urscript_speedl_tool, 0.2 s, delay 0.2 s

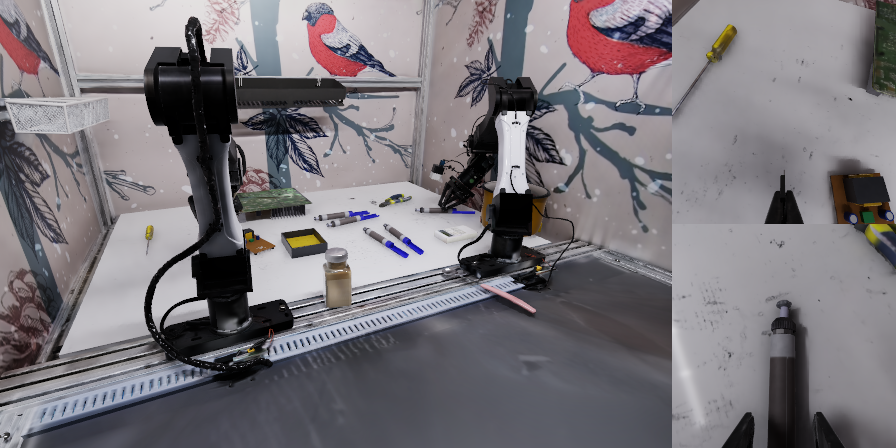R 351 361 1086, -62 78 1, 3 1 100, 39. L -301 296 789, -46 64 62, 75 -9 65, 3. Camera 390, 0 37 93, 100 0 0

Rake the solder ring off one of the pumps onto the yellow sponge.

speedl(in_tool([-0.012, 0.000, 0.015, 0.00, 0.00, 0.00]), a=5) # right
rq_move(147) # right
speedl(in_tool([0.000, 0.000, 0.000, 0.00, 0.00, 0.00]), a=5) # left
rq_move(255) # left
